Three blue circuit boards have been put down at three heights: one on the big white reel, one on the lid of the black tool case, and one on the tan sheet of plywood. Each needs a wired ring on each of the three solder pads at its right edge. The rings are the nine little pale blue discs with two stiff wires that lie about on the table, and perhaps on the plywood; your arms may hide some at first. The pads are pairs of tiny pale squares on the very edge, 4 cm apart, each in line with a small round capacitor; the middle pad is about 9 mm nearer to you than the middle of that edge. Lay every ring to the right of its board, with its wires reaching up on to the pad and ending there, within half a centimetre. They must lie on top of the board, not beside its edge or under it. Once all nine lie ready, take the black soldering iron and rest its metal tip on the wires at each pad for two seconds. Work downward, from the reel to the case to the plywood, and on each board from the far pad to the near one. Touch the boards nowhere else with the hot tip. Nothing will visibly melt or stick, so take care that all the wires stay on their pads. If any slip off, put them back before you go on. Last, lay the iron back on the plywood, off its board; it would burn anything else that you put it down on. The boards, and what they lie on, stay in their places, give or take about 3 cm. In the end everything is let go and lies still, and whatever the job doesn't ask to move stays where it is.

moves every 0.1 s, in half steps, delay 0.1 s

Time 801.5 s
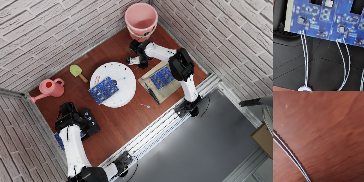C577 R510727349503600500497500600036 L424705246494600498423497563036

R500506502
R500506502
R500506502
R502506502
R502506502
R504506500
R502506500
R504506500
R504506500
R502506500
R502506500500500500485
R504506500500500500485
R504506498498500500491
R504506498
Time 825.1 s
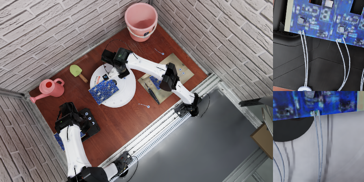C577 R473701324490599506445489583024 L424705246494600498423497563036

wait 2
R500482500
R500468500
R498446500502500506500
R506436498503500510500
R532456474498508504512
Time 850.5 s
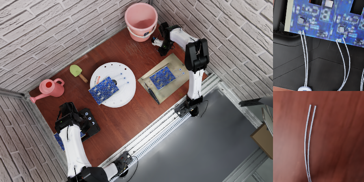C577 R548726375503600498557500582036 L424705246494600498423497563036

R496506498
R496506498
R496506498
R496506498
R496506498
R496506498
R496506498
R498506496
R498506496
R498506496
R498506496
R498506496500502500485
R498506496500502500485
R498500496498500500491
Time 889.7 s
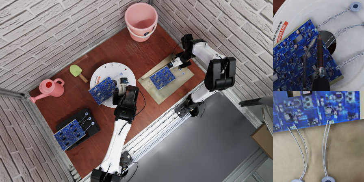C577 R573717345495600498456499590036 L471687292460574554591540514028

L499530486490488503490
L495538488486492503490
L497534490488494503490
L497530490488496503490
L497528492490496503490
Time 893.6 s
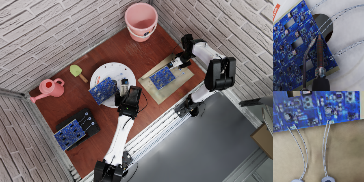C577 R573717345495600498456499590036 L471694290455577546589542517028

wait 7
L502504498
L502504498498500500490
L502504498
L500504498
L500504498
L500504498
L500504498
L500504498
L502504496
L502502498
L500502498
L500502496
hold
hold
hold
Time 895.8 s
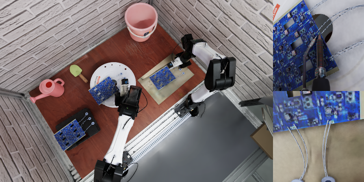C577 R573717345495600498456499590036 L471694290455576546589542517028

hold
hold
hold
hold
hold
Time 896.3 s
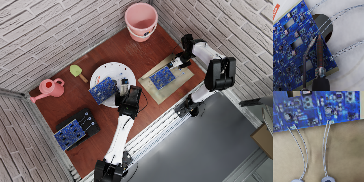C577 R573717345495600498456499590036 L471694290455576546589542517028

hold
hold
hold
hold
hold
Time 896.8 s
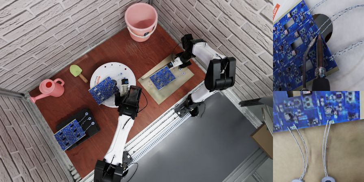C577 R573717345495600498456499590036 L471694290455576546589542517028

hold
hold
hold
hold
hold
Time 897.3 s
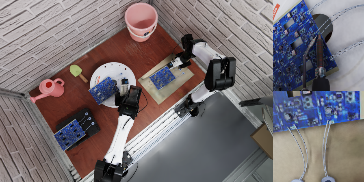C577 R573717345495600498456499590036 L471694290455576546589542517028

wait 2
L500478498506500500490
L500456498512500497490
L500456498512500497490
L500458498510500497490
L498460502512500497490
L498460504512500499490
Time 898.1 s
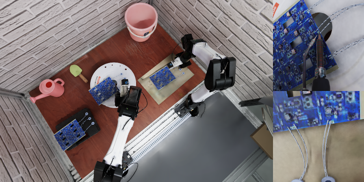C577 R573717345495600498456499590036 L472694289456577546590541516028

L498460504514500499490
L498460506514498499490
L496464506514498499490
L497470510512498501490
L497478510510498501490
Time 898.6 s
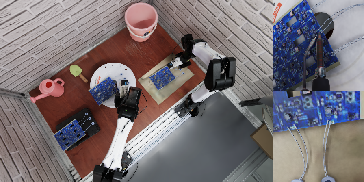C577 R573717345495600498456499590036 L472692288457578546590540516028

L497486512508498501490
L497488512508498501490
L497490510506498502490
L499492508
L498494504
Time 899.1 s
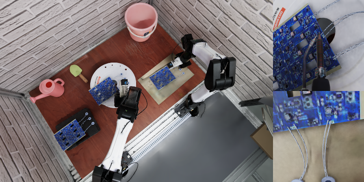C577 R573717345495600498456499590036 L472690289457576548590540518028

L500496504
hold
hold
hold
hold
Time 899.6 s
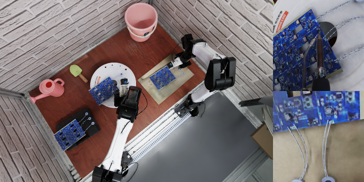C577 R573717345495600498456499590036 L471689290456575549590540519028

L500504498
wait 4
L495504486500512502490
L490504475500524502490
L491506465500534502490
L495502464500540498490
L503500484502532498490
L507506487502532498490
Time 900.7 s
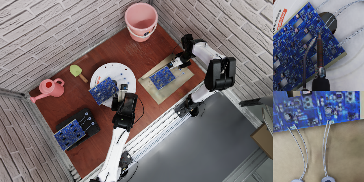C577 R573717345495600498456499590036 L469689283462574555591542506028

L509512489500532498490
L507516481498530496490
L505510488500524496490
L510512497500516496490
L510520501498510496490
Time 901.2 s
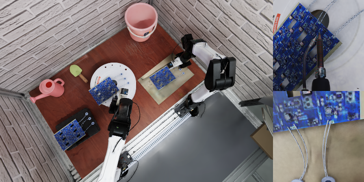C577 R573717345495600498456499590036 L469688281470574560590543493028

L508528501496508496490
L508532499494506496490
L506536500492504497490
L506534500494504496490
L506534500494504496490
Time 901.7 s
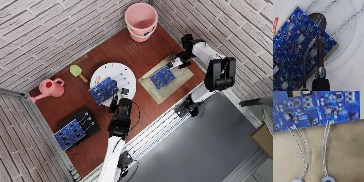C577 R573717345495600498456499590036 L470689281471574560590543491028

L506528498494504496490
L506528498494504496490
L504528498494504494490
L506528498494504494490
L504526498496502496490
L504518498
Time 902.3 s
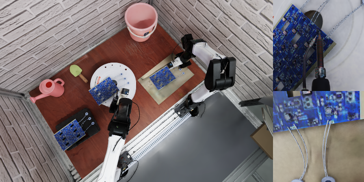C577 R573717345495600498456499590036 L470691281472576559590542489028

L502508500
hold
L500496502
hold
hold
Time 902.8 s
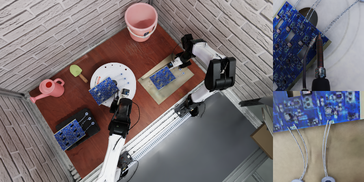C577 R573717345495600498456499590036 L470693281473576559590541488028

hold
L498502500
L498506500498500500490
L498508500
L498510500496500500490
L500510500
L500510500
L500506500
L500506500
L500506500496500500490
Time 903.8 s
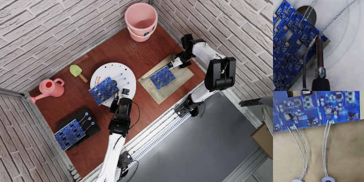C577 R573717345495600498456499590036 L470694281473577558590541488028

L500508500
L500506498
hold
hold
L500504498
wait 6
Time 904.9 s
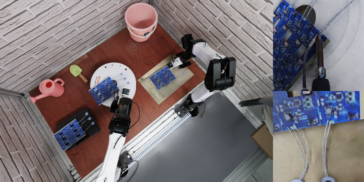C577 R573717345495600498456499590036 L470694281473577558590541487028

L500502496
L500502496
L500502496
L500502498
L500502496
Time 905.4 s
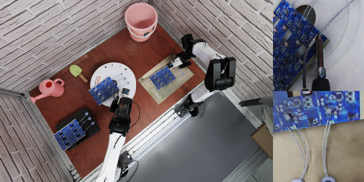C577 R573717345495600498456499590036 L470694281473577557590541487028

L500502496
L500502498
L500504496
L500502498
L500502498
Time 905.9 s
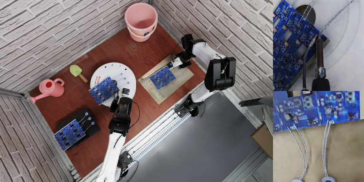C577 R573717345495600498456499590036 L470694281473577557590541487028

L500502498
hold
hold
hold
hold
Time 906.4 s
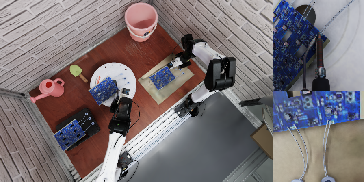C577 R573717345495600498456499590036 L470694281473577557590541487028

hold
hold
L500480498508500499490
L500460496514500499490
L498460496512500499490
L498464496512500499490
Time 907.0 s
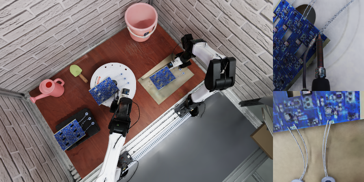C577 R573717345495600498456499590036 L470694281473578557590541487028

L500466506514500499490
L501468510516498499490
L499466512516498499490
L499466514518498499490
L499468514516498499490
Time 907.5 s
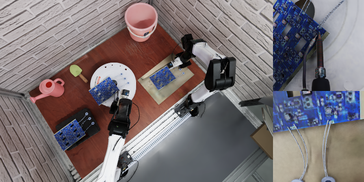C577 R573717345495600498456499590036 L470693279474579556590540486028

L499474512514498499490
L499486510508498501490
L498496506
hold
hold
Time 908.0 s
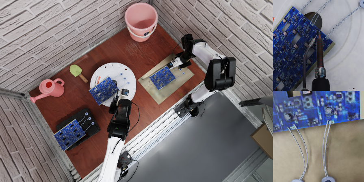C577 R573717345495600498456499590036 L470689281474575561591541489028

L500504498
L502506498
L500506498
L500506498
L500506498
L502504498
L500504500
hold
L488496505
L479488510
L475484514
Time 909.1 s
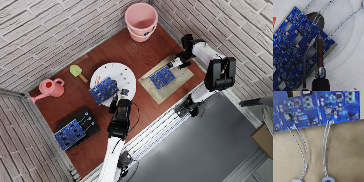C577 R573717345495600498456499590036 L469689281473574561590541490028

L477482516
L485480517
L489480517502506496490
L489480517500506496490
L489480517
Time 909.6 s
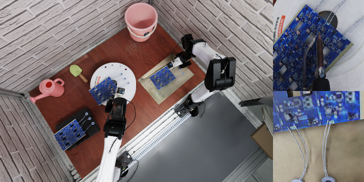C577 R573717345495600498456499590036 L464688282471575560590542491028

L495480516
L501484512
L503488510
L503488510
L503488510
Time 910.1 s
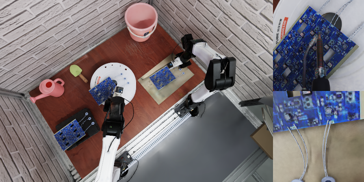C577 R573717345495600498456499590036 L463687283472575560591541490028

L503486510
L501488508
L500494504
hold
hold
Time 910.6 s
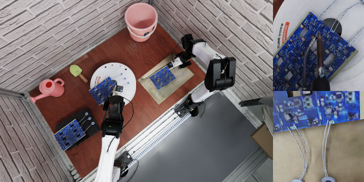C577 R573717345495600498456499590036 L463685284474575561591540489028

hold
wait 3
L487498487500488496490
L476498474495476488490
L463498461493464484490
L459494455493456482490
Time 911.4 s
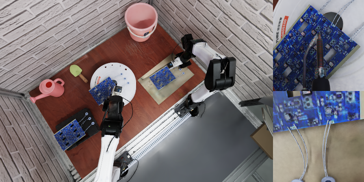C577 R573717345495600498456499590036 L462686282473577558592538492028

L458496449495454482490
L458498445493452484490
L456498441493450486490
L456492443495450488490
L454490443497448490490
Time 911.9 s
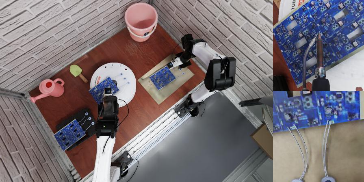C577 R573717345495600498456499590036 L454687275468583546595528515028

L454492441497448490490
L453490439497448492490
L455490439498448494490
L455494439498448496490
L455498439498448498490
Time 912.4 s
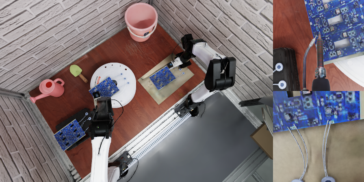C577 R573717345495600498456499590036 L446686267463587534589522541028

L453506437496448500490
L453512437496448502490
L453518437498448504490
L455524437496446506490
L455532433495448508490
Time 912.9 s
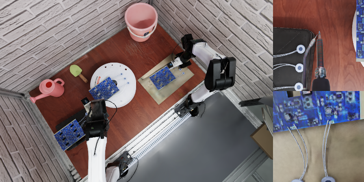C577 R573717345495600498456499590036 L438687260457587523573519565028

L457536429493448509490
L455540427491448511490
L457538431491450511490
L468532442491462511490
L474528446493466511490
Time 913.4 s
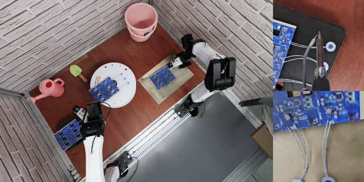C577 R573717345495600498456499590036 L430692252450586510551519584028

L476524450493470511490
L476524450493472511490
L477522454491474511490
L483520459491480509490
L487522465486486507490
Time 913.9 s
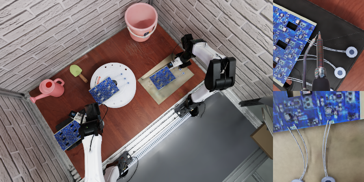C577 R573717345495600498456499590036 L427694248448585504538519591028

L492524469484490505490
L494526470482494505490
L496526472484494505490
L496522472484496505490
L496518470486496507490
